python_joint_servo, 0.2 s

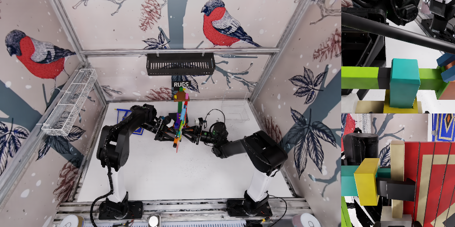R joints 25 107 39 65 -48 89, 338 -10 174, 29 96 -1, -1 -1 -100, 26. L joints -17 113 88 -69 71 92, 301 45 190, -30 -89 -34, -95 30 5, 37. Camera -126 65 876, 65 -1 -76, -2 -100 -1
right.servo_j([0.436, 1.861, 0.684, 1.135, -0.833, 1.546])
right.gripper.move(0.026)
left.servo_j([-0.293, 1.978, 1.539, -1.213, 1.246, 1.606])
left.gripper.move(0.037)

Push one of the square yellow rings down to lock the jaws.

right.gripper.move(0.000)
left.servo_j([-0.323, 1.927, 1.496, -1.095, 1.248, 1.512])
left.gripper.move(0.038)
